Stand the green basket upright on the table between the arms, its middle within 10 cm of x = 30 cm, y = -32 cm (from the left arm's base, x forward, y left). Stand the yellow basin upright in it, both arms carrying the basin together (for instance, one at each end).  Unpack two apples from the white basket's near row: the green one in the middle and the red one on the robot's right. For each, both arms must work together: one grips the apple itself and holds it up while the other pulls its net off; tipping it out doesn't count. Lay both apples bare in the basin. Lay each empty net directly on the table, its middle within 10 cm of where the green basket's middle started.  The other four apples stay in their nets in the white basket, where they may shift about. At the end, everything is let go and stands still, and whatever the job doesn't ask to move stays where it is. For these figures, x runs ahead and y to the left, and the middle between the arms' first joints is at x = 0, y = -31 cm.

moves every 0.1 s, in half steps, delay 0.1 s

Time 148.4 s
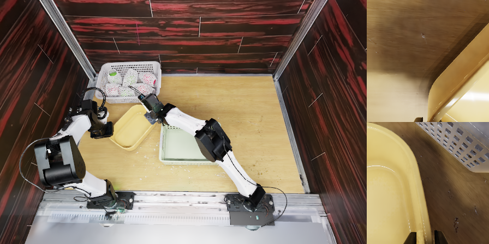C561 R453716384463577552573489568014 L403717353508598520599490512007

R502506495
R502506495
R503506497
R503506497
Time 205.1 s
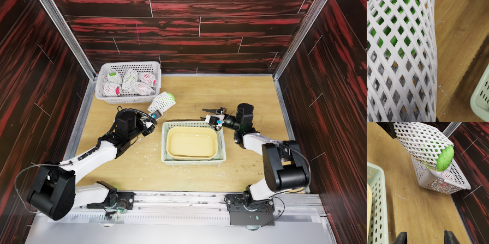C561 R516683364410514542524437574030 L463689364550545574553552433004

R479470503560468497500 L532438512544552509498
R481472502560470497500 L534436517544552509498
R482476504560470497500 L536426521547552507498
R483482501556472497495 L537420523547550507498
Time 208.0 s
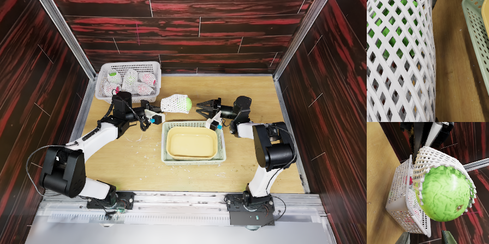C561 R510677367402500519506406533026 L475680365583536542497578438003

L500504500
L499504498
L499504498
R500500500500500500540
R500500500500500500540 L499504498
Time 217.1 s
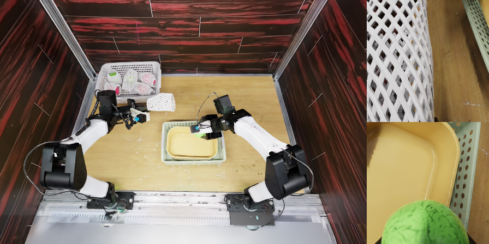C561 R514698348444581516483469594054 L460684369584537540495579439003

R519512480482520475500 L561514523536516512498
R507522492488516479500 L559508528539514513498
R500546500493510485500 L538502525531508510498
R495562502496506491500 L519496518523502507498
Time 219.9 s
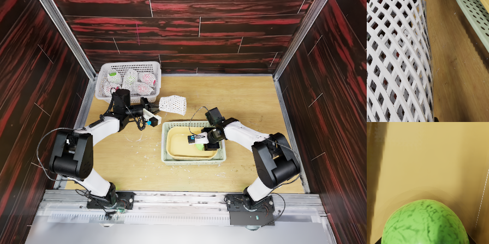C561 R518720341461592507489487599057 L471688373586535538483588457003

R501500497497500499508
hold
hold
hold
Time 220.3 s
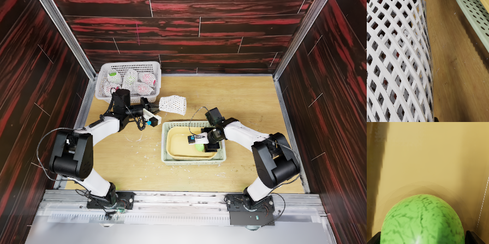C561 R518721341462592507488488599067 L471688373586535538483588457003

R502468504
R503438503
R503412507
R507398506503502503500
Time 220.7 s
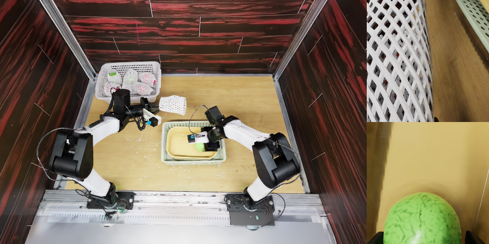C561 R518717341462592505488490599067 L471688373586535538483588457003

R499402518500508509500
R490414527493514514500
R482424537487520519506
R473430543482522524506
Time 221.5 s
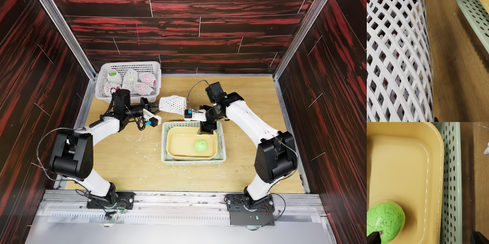C561 R511693355451587508503493600077 L471688373586535538483588457003

R466432546478522528500
R468432545478522528500
R468432545478522528506
R468434545476522529506
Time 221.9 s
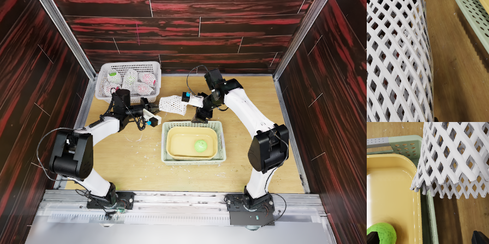C561 R505682364442581508514501599080 L471688373586535538483588457003

R469434547476520529506
R469434547473520528500
R479454527479514521500
R492474506482508515500
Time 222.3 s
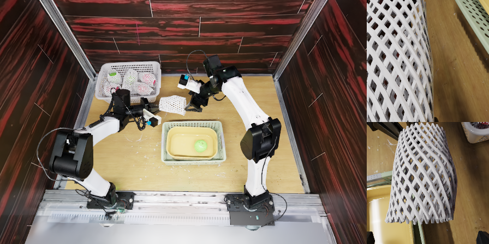C561 R500673373434575508523510597087 L471688373586535538483588456003

R502490490486504508500
R503492497493502508500
R503492501496502506500
R502490504499502507500
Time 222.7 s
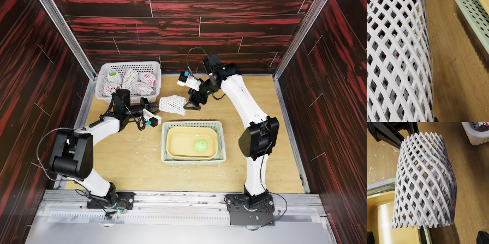C561 R499672373433574505525516595087 L471688373586535538483588456003

R502492505498502505500
R500492504
R499494503
hold
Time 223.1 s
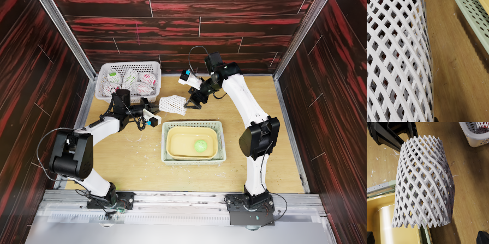C561 R500671373431572505526518595087 L471688373586535538483588456003

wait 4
R486518502
R470532503
R473530504
R469536503
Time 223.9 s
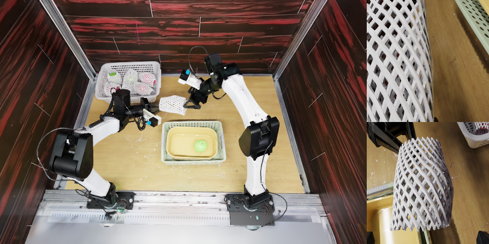C561 R499672374430572505526519595087 L471688373586535538483588456003

R466532507
R468534506
R475528507
R479526507
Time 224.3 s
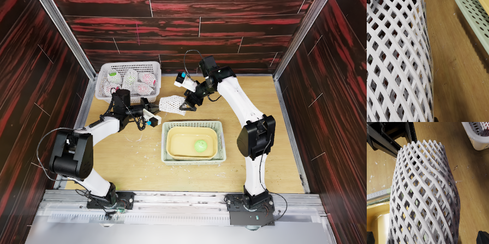C561 R494676374430571504525520595087 L471688373586535538483588456003

R482524508505502498500
R483526506
R482526504
R483522506505500496500
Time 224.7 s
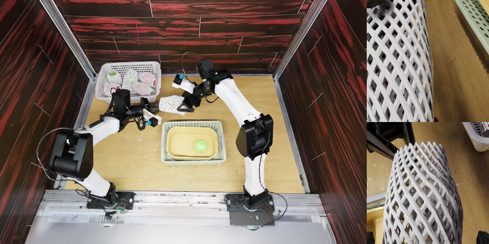C561 R492678374429571504525520595087 L471688373586535538483588456003

R483522506505500496500
R485524505505500496500
R489520505505502496500
R493516503505502496500
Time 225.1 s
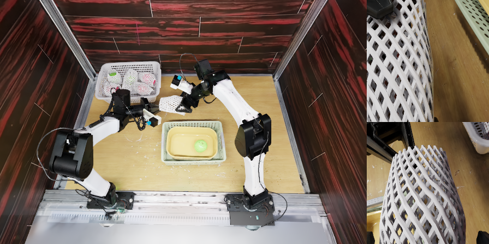C561 R490680374429570504525520595087 L471688373586535538483588456003

R495514502505502496500
R496510502505500496500
R496510502505500496495
R496508500504500494495
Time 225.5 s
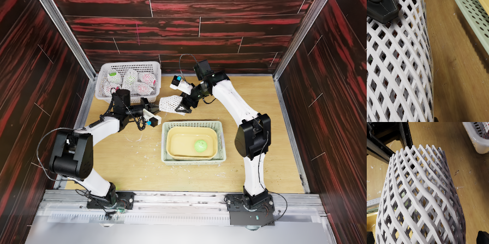C561 R490681375429570504526520595087 L471688373586535538483588456003

R496508500505500496494
R498506501503500497494
R501504502502500499494
R502496504502500499494
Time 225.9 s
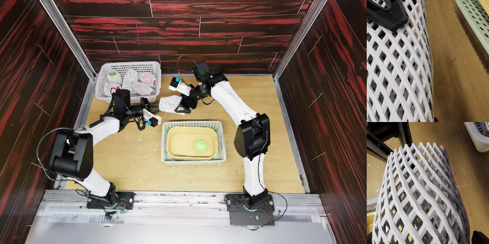C561 R489682374431572505526518595078 L471688373586535538483588456003

R502496504502500499494
R503496503502502499494
R502496504502502499494
R502496505502502499494
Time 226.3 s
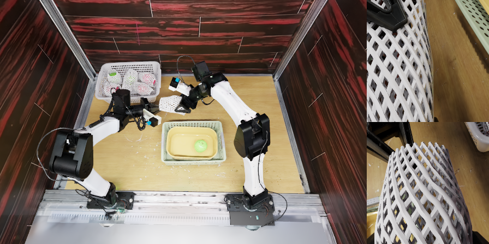C561 R489682374431572505526519595073 L471688373585536538483588456003

R502496505503502501494
R502496505503500501495
R502496504502500499507
R501496502
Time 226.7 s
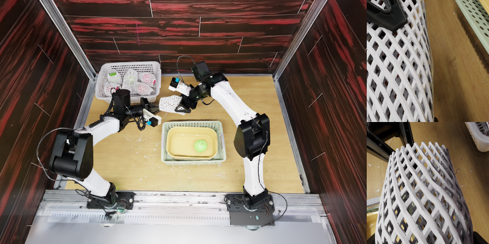C561 R489682374431572505526519595071 L471688373585536538483588456003

R501496502
R501496502
R501496502
hold
hold
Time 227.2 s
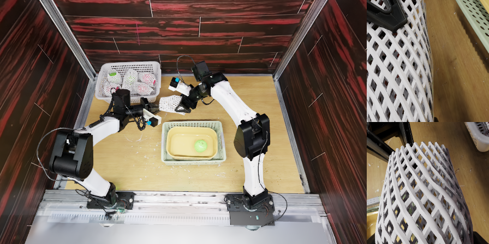C561 R489682374431572505526518595071 L471688373585535538483588457002

hold
hold
hold
L499502498498500501515
L499502498498500501515
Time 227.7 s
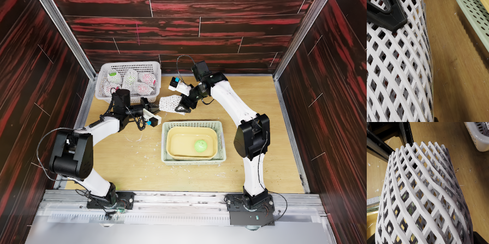C561 R489682374431573505526518595071 L471688373586535538483589457004

L500502500500500500511
hold
hold
R497504499
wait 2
L479498507
L457498513
L441498520499498503500
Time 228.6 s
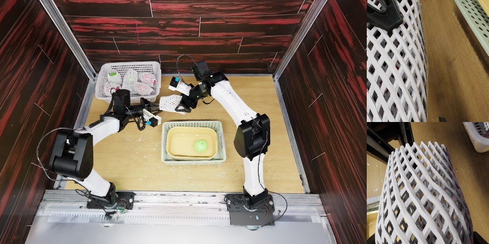C561 R489681374431572506525517595071 L470688372586535537483588456016

R499504498 L427498529495494504500
R499500507501504502500 L429494548490488511508
R496496520503508503500 L433492561484482514508
R524504524503520503500 L438502570476478520511
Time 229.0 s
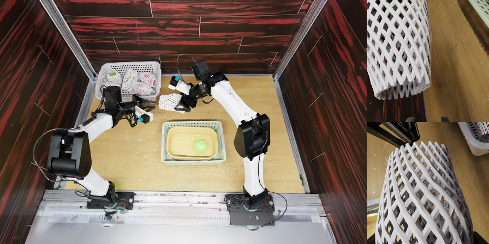C561 R488681376430571508526515595071 L461685377584536540483588456021

R557512523500530500500 L434520572469474523507
R583514519499536498500 L426536574464470527510
R595484525506540499500 L421546572462468528507
R590464529513540500500 L419554568463468530511
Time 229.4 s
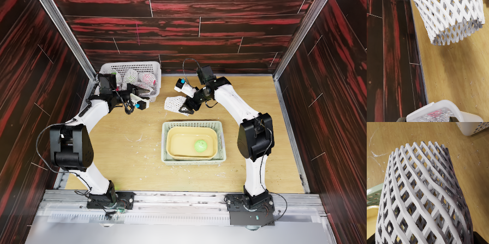C561 R496689378433573513539520590071 L454681389578545544481583447034

R585464527515540500500 L418558566461470531507
R584476525513540499500 L419564563461470531510
R587486526510542498500 L418568562464472532507
R589488527510542498500 L418574557464472532510
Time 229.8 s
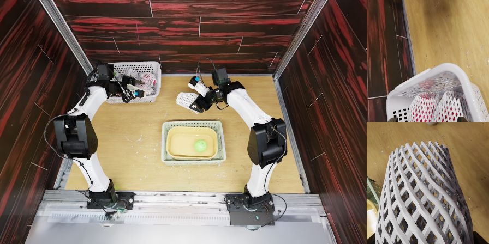C561 R510688381438573528556517581071 L445685401567559546480573435047

R589486527510542498500 L419576555463474530506
R589482527511540499500 L419578553463476530509
R588482528513540499500 L419580548463476530506
R588484528512540497500 L418586542463478530509
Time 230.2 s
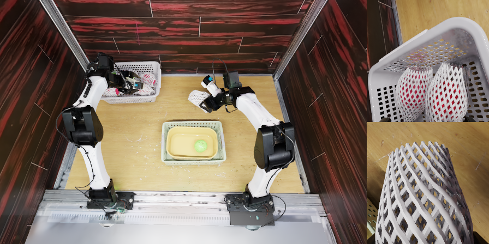C561 R524691384446574540572517567071 L437691413555571544479563425059

R586486529512540497500 L420590537461478531506
R585486532512540497500 L436576514467484524500
R587488533512540497500 L451560489473488517500
R587488535512540497500 L464546470475492513500
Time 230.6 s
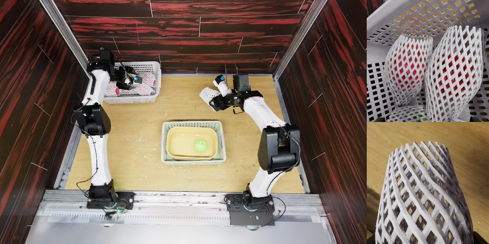C561 R537694388455574550584515552071 L430698422545580541479553418066

R587488535512538497500 L468532479484494509500
R585492536512538497500 L470526487489494509500
R585498536511536495500 L473524493491496509500
R584508539508536494500 L475522494493496508500
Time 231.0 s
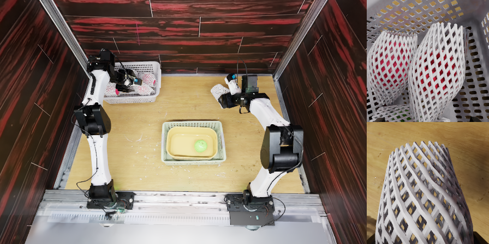C561 R549696392466573559592513536071 L429701419542583536479548415066

R583516541506536495500 L483518497495498504500
R582528544503536497500 L492514497
R582530544503536497500 L499512498
R581524547505536496500 L504510498
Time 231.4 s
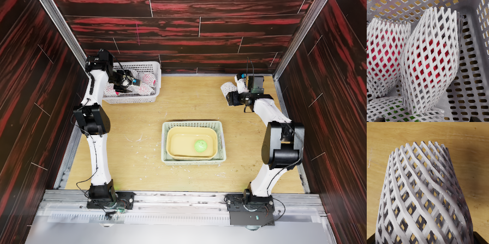C561 R561700397477573565597512520071 L426702419539585536479546414066

R581516551506534495500 L504510498
R580510556508534494500 L504508498
R580508560508534494500 L504504498
R581510557508534494500
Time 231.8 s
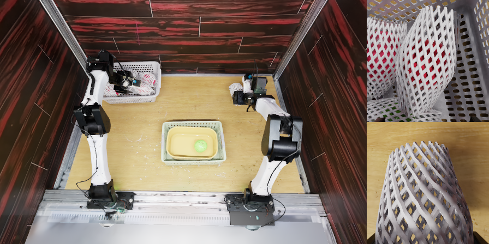C561 R570707402487574566599512506071 L426703419539585535479545413066

R580512556508534494500 L503494503
R579508558511532495500 L503494503
R577500562515530493500 L503494503
R559490552515522493500 L503494503
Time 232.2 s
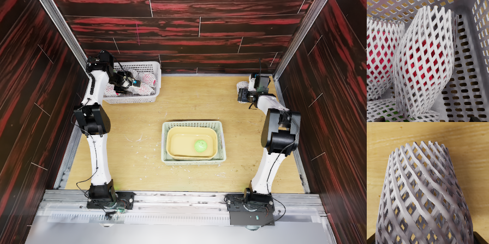C561 R581713410498574567599511490071 L426704418539585534479544413066

R544498539513516494500 L502494504
R533508529508512494500 L502494504
R529516524506510495500 L502494504
R527514521505508496500 L502494504
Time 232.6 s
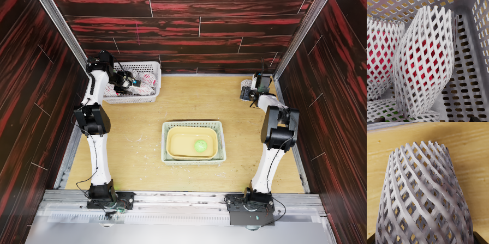C561 R586716415503572569598511484071 L426704418539585534479544413066

R525508515505506496500 L502494504
R521500512505506496500 L501496502
R517496512505506496500
R513500509505504496500
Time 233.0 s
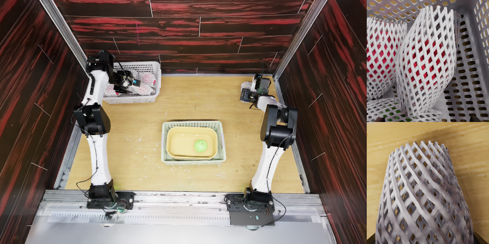C561 R588721415504573568598511482071 L426703419539585535479545413066

R514504507502504495500
R513508505502504495500
R512510503
R513508500
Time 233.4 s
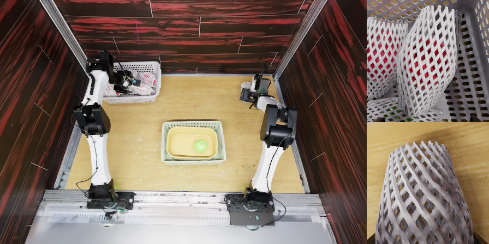C561 R588721416504572569598511482071 L426703419539585535479545413066

R513508499
R512508497
R512508497
R512508497
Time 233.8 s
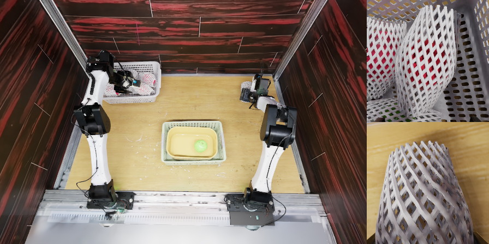C561 R588721416505572570598511482071 L426704419539585535479545413066

R510508498 L502496499
R507508497 L500496500
R507508497 L500496500
R505506496 L500496500
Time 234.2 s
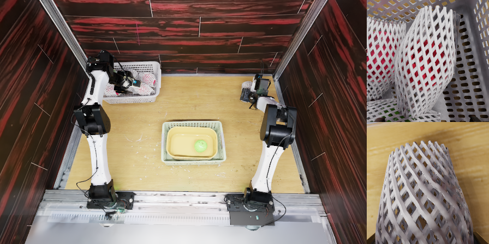C561 R589721416506571570598510481071 L426704419540585534479545413066

R503506497
R502506495
R502506495
R502506495
R503506497
R503506497
R503506497
R500506496
R501506497
R501506497496500502518 L506514513510510502500
R501506497496500502518 L512530525517522503500
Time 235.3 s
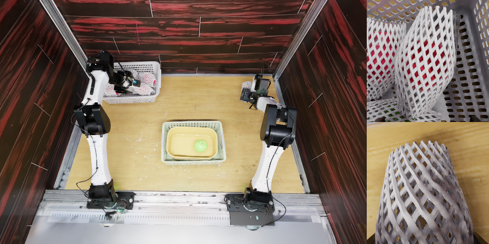C561 R589722416507571570598509481074 L426704419540585535479545413066

R497500499498500501510 L517544532520526504500
R491480509 L519550537521526503500
R488446499509496500500 L519564533514520502500
R491420484509498500500 L523572527505514502500
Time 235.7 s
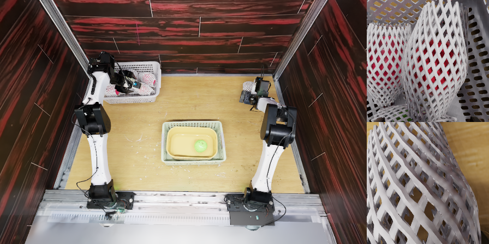C561 R591726414508575566597508479087 L427706423542582539470553421066

R490398469509498500500 L526570523501508502506
R488376468511498499500 L527564521500504500506
R490396483511496499500 L519540518
R489412481509496500500 L515532518503500501512
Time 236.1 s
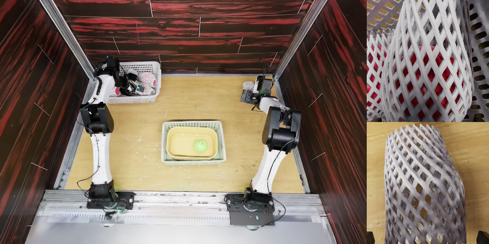C561 R590716409508574567597508479087 L430715425544582538466554423071

R488434475 L512538517500500500512
R489436472 L513544514498498501506
R493438481 L511540510
R493436485507498501500 L508530507
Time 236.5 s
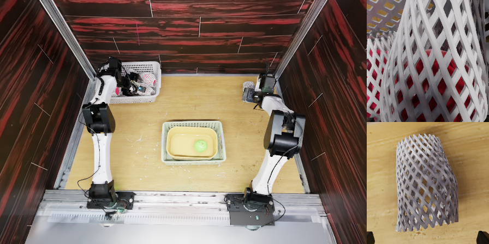C561 R589709406508574566598508479087 L432717427544581539465555424083

R493442485507498501500 L504526505
R493446485507498501500 L500526504
R494446487507498501500 L500526504
R495448489507498501500 L500526504
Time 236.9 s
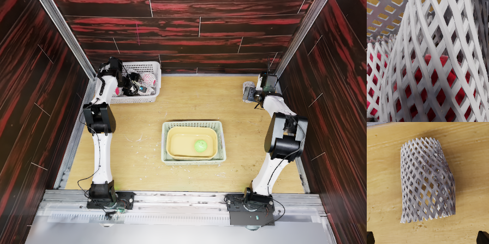C561 R589705404508574566598508479087 L432717427544581539465556425083

R495450489507498501500 L501524502
R496448491507498501500 L501514502
R496446491507498501500 L499504503
R495450494509498500500 L499504503
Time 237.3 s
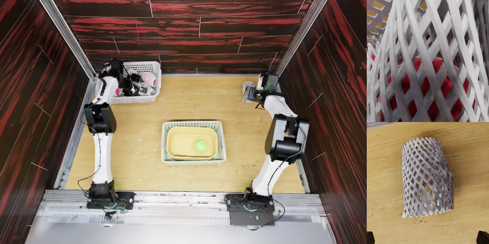C561 R588703402508575566597508479087 L432720427544581538466554423083

R497454497509498500500 L499504503
R496456502511498499500 L499504503
R496460502509498500500
R496460502509498500500 L500502500500500500495
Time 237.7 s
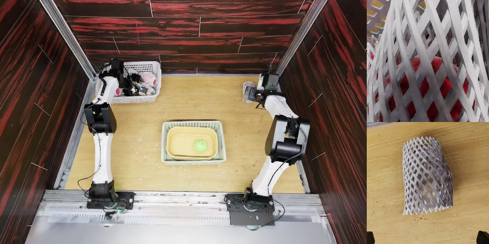C561 R588702402508575566597508479087 L432720428544581538466554423083

R496460502509498500500 L500502500500500500495
R497462503509498500500 L500500500500502500492
R497474503507498501500 L501502497497502499492
R497488503 L500500496499502498492
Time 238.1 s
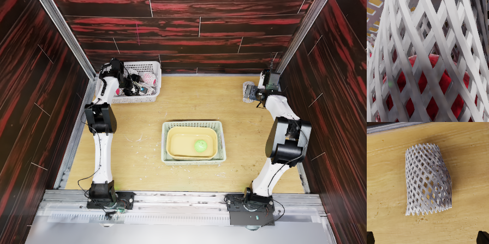C561 R588698401508573568598508480087 L432720428543581539466555424075

L499500494497502499492
L499500494497502499492
L499500494497500499492
L499500494497500499506
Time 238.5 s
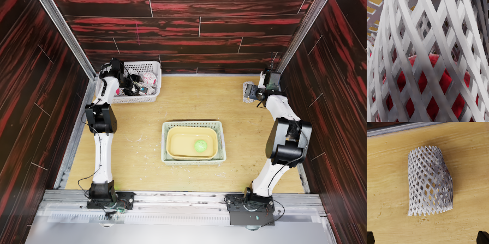C561 R588697401507573568598509480087 L433720429543581539466555424071

L499500494
L499500494
L499500494
L499500494
L499500494
L500498496
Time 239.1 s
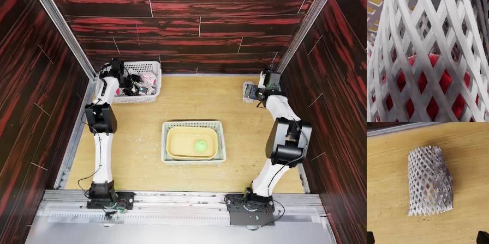C561 R588697401507573568598509480087 L432720429544581539466555424071

L500498496
L500498496
L500498496
hold
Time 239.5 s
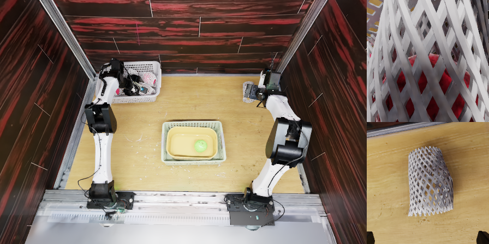C561 R588697402507573569598509481087 L433720428544581539466555424071

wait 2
L497470497505498502500
L494442496508498503500
L493416499515496504500
L490390511524494504500
